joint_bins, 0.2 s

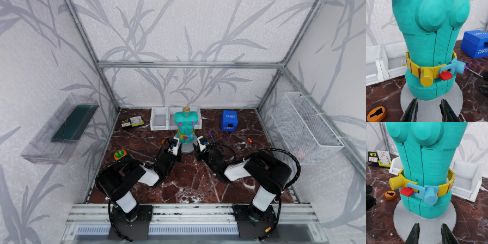R joints 46 101 29 61 16 2, 334 -28 125, 85 49 -20, 50 -86 1, 24. L joints -43 94 21 64 -24 -2, 327 77 136, 92 -36 -17, -36 -93 0, 24. Camera -120 57 887, 63 -1 -77, 0 -100 1

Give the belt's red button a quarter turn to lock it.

128 128 128 129 128 128 67 128 128 128 128 128 128 65
